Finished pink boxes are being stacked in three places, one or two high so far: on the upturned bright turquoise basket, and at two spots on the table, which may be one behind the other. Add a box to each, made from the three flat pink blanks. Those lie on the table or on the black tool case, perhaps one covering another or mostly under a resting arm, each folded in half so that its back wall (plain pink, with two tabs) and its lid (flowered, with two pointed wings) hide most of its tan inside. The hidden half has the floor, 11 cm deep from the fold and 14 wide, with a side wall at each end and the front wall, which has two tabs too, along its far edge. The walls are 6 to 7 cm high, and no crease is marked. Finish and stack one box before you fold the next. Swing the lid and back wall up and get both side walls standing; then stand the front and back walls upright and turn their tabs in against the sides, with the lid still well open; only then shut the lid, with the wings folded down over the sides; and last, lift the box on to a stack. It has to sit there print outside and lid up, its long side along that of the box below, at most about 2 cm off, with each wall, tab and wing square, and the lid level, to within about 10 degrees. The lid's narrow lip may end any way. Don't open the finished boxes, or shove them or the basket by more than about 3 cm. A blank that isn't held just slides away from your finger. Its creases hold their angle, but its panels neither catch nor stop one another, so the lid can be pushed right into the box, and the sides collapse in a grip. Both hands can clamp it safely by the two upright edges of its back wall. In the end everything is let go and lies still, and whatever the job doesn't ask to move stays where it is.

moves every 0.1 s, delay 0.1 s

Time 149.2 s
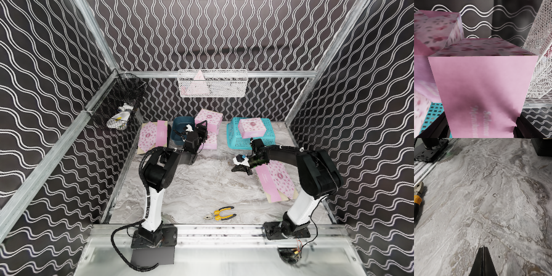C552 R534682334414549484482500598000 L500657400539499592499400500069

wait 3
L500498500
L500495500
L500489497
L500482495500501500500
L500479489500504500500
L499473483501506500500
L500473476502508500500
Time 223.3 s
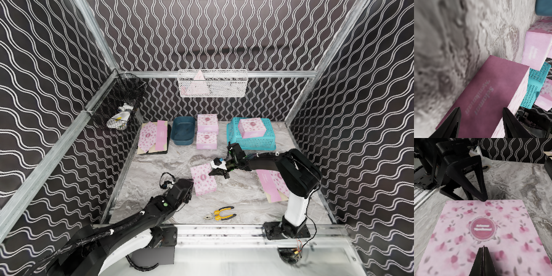C552 R503681328410537475474501597000 L480689319530567568519426565051

L494504498
L495504498
L496501498
L496498497
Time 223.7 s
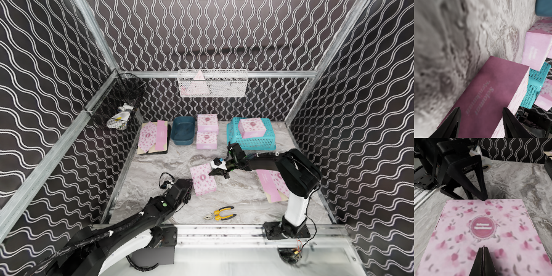C552 R503681328410537475474501597000 L480689318530567568519426565051

R501495499 L497493497
R501490498 L499488498
R502483498501500498500 L508486500499509499500
R503477497502500496500 L517482503500517496500
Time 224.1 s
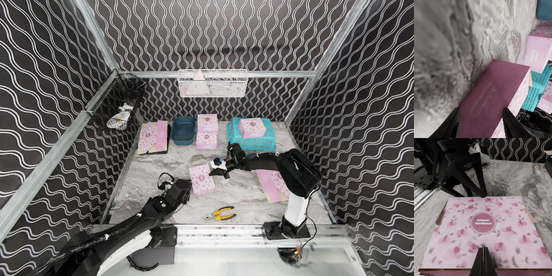C552 R503681328411538475474502597000 L477689317527569567520428567051

R498474501498507495514 L518482505502524493500
R491474506494513494506 L517482506503529492500
R491483503490519493505 L515481506504532491505
R491490497487522493500 L515481507505534491505
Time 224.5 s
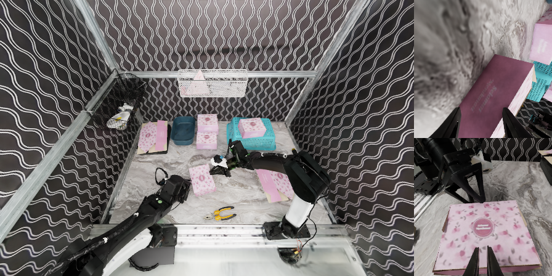C552 R503675328411541479480506598006 L477688317539572558528431567052

R494495493486524493505 L515481507506536491505
R495495495485525493500 L514481508508536491500
R494493498486526494500 L512480508509536491500
R495491499487526494500 L510480508511536491500
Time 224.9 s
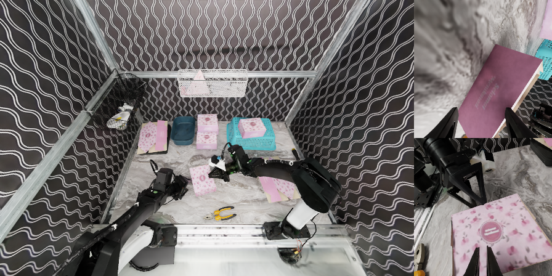C552 R502675324412546490501522598007 L477689317558571540540432562058

R495492498487526495505 L508478510512535491500
R496493498487527495505 L509469519518535489500
R497494498487527495506 L508466524520534488505
R497494498487527494500 L506470523520534488505
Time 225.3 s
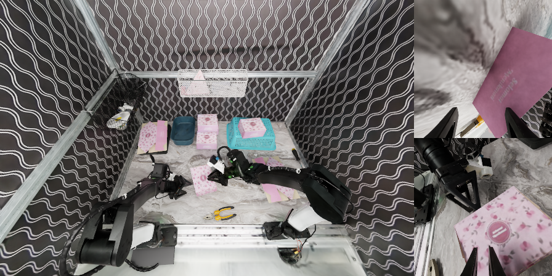C552 R501675320415552502523535591013 L476691314571569515552434554059

R498493498487528494500 L504473520518533489505
R499495497486528493500 L502476519518532489500
R501496496486528493505 L503477523519525488507
R501496497486528493505 L503480527520518488506
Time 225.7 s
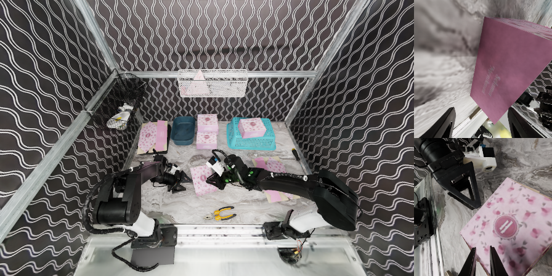C552 R500674317420559513545544578016 L476688316579561495559428536065

R499494498486528494505 L505480532524505486515
R497490500487528495500 L506480538527495485512
R494488501488529496505 L506479538529488484518
R493489502488529495500 L506476538531484484512
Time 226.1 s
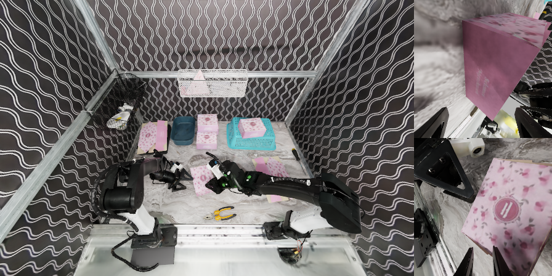C552 R499676313430569519564550558022 L477688317585553494552419528084

R493492501488529495505 L506479539531484486507
R494497501487528494500 L506484541530486487500
R495504500486528492500 L505487535527491490500
R496506499486528491500 L503488526524495495500
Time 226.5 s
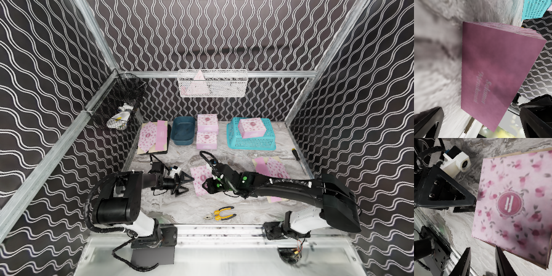C552 R496674311438575525578553534027 L479689317590541513537411527093

R496504499487528492505 L499489524521497500500
R496503498487527492505 L498490524518498502500
R497503498488527492506 L497490524515498503500
R497504497487527491500 L497490524515498504500
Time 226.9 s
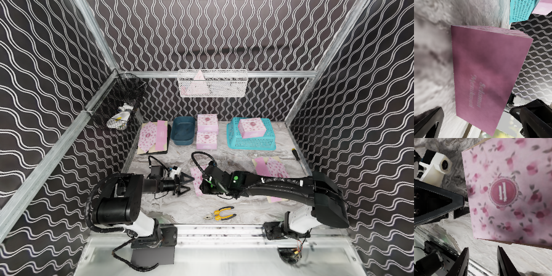C552 R494675309450583525586550507032 L480689318592535518531407522093

R498504495488527491500 L497490523515499504500
R498505495487527491500 L497490523515499504500
R499505495488527491505 L497490521514499504500
R499505494488527490505 L498491520513499503500
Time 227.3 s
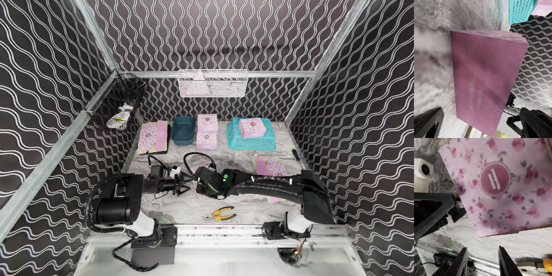C552 R491676307461589522588543480036 L480689319591535520532407521093

R501508497492520492500 L499491516511500502500
R502509499496513494500 L500491511508501500500
R504511502500508495500 L501491506505501499500
R500510503501505496500 L502493502503501498500
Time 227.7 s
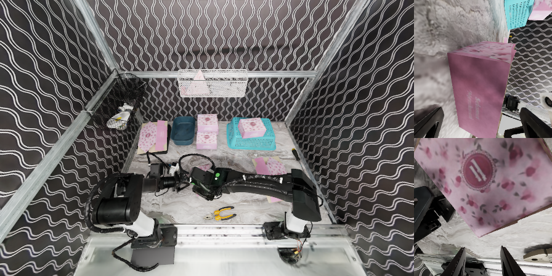C552 R490678305469593518585536461039 L479688324590537524535407513093

R498511504502503497500 L502496498
R496510505503502498500 L502498497
R496506505503502499500 L502499496
R496504505503501499500 L502500495
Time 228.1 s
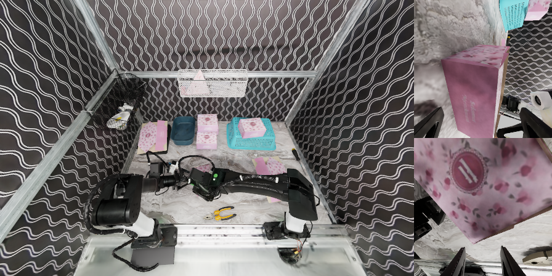C552 R490681305471594517585533459039 L479687325590536525535407510093

R497503504503501499500 L502500496
R498502504503501499500 L501500496
R498502504503502499500 L501501497
R498502504503502499500 L500501497
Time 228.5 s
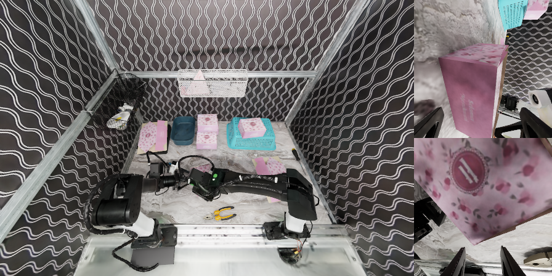C552 R490681305472594517585533459039 L480687324590535524533406511093

R498501504503501499500 L500501498
R498500503503501500500
R497497502
R497497501
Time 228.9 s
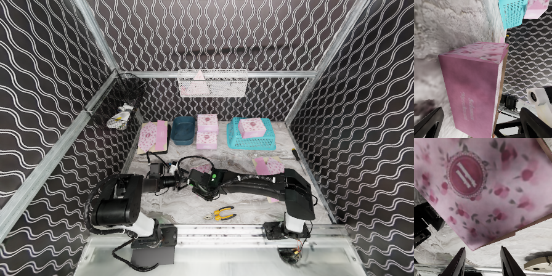C552 R490682306473594519585533459039 L480687324591535524533406511093

R498497501
hold
hold
hold
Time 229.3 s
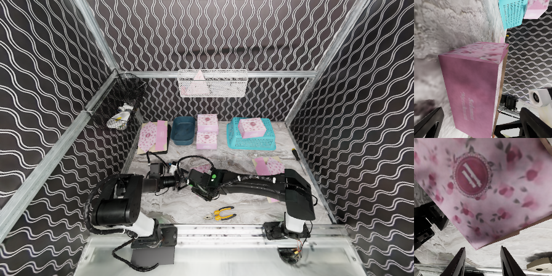C552 R489681307473594521585534459039 L480687324591535524533406511093

hold
R499503499 L504501503
R498506498 L507501505
R497508497 L509501507
R499511497 L507504506
R501513497 L505507504
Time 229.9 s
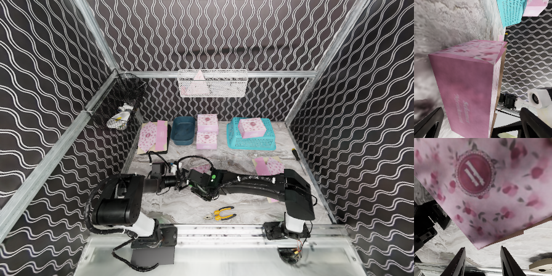C552 R488682306471593521584535459039 L482686324591534522532406510093

R503511498 L502508503500497502500
R505513498 L501508504500497502500
R507515498499499497500 L499506505501497502500
R508516497499499497500 L499506505501498502500
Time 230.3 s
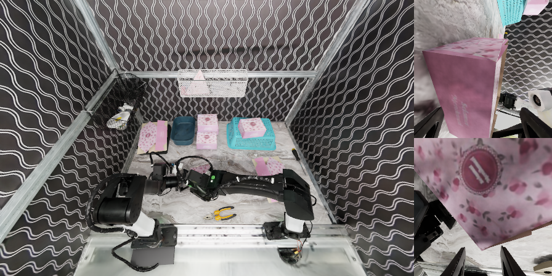C552 R487682306470593521584537459039 L483687323592533522531406511093

R508517497499499496500 L499506504500498503500
R507515497499500497500 L498506505500498503500
R507513498499500497500 L498506505500498503500
R507512497499499497500 L498506505500498502500
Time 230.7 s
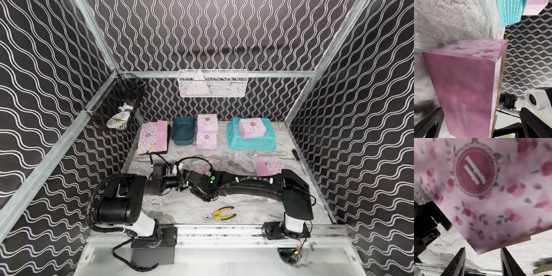C552 R487684306470593521584536459039 L484687323592533523531406510093

R507511497499499497500 L498506504500498502500
R507511497499499497500 L499505504
R508511497499500497500 L499503503
R507509498499500497500 L500501502
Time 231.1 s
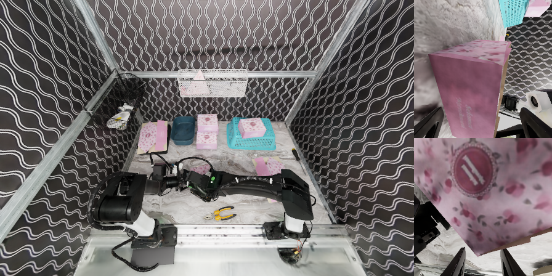C552 R488685306471593521584536459039 L483688324591534524533406511093

R504505499
R504505499
R504505499
R504505499
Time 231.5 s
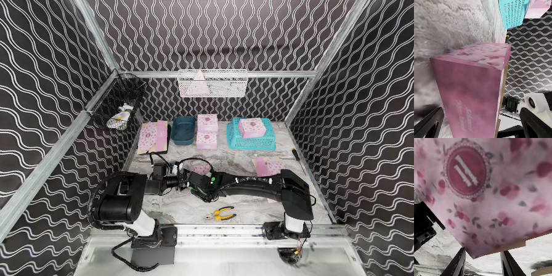C552 R488685306471593521584536459039 L483688324591535525533406511093

R504504499
R505504499
R505504499
R504504499
R504504499
R505504500500500498500
R506504500501500498500
R506504500505500499500
